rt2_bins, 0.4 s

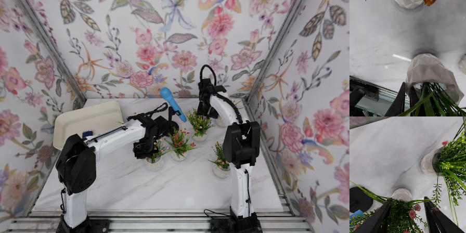R 506 -243 130, 33 -16 -93, -31 -95 5, 62. L 274 77 94, -6 15 -99, 25 -95 -16, 9. Camera -58 -59 794, 64 0 -77, -1 -100 0

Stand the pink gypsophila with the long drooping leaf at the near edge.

0 128 128 128 128 128 128 87 128 128 127 128 128 128 255
